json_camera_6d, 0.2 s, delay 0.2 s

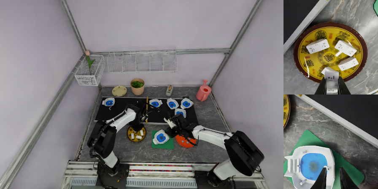R 190 275 868, -45 33 83, 81 -25 53, 21. L -39 253 855, 2 65 76, 68 55 -49, 17. Camera 894, -3 -65 -76
{"right": {"position": [0.190, 0.275, 0.868], "rotation": [-0.384, -0.911, 0.151, 0.807, -0.252, 0.534], "gripper": 0.021}, "left": {"position": [-0.039, 0.253, 0.855], "rotation": [0.737, -0.523, 0.428, 0.675, 0.548, -0.493], "gripper": 0.017}}

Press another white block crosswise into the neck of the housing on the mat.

{"right": {"position": [0.189, 0.292, 0.879], "rotation": [-0.386, -0.909, 0.160, 0.812, -0.252, 0.527], "gripper": 0.021}, "left": {"position": [-0.039, 0.253, 0.855], "rotation": [0.736, -0.524, 0.429, 0.677, 0.547, -0.492], "gripper": 0.000}}
